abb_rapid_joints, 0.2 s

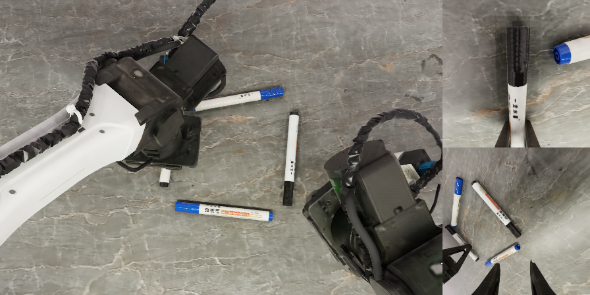R joints 35 78 53 -43 -1 79, 247 -122 100, 30 25 -92, -64 -67 -38, 32. L joints -35 116 83 -55 0 -35, 313 89 17, 0 -2 -100, 1 -100 2, 13. Camera 163 -5 751, 22 2 -98, 11 -99 0
T_ROB_R: MoveAbsJ [35.2,77.9,53.4,-43.1,-1.2,79.3], vmax, fine, tool0;
T_ROB_R: g_MoveTo 32.4;
T_ROB_L: MoveAbsJ [-34.6,116.5,82.5,-54.6,0.0,-35.1], vmax, fine, tool0;
T_ROB_L: g_MoveTo 12.7;

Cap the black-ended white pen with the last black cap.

T_ROB_R: MoveAbsJ [35.2,77.6,53.5,-43.1,-1.2,79.3], vmax, fine, tool0;
T_ROB_R: g_MoveTo 32.5;
T_ROB_L: MoveAbsJ [-35.1,116.5,82.1,-54.0,-0.6,-35.3], vmax, fine, tool0;
T_ROB_L: g_MoveTo 0.0;
